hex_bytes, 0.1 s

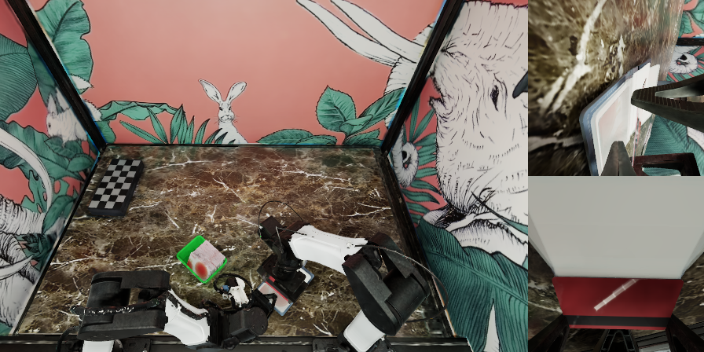R 47 848 286, -15 97 -18, 76 0 -65, 85. L 32 861 264, 59 51 62, 34 -86 38, 0. Camera 881, 1 77 63, 100 -1 0

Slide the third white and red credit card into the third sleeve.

80080080080080080020C8008067FD800800800FFF
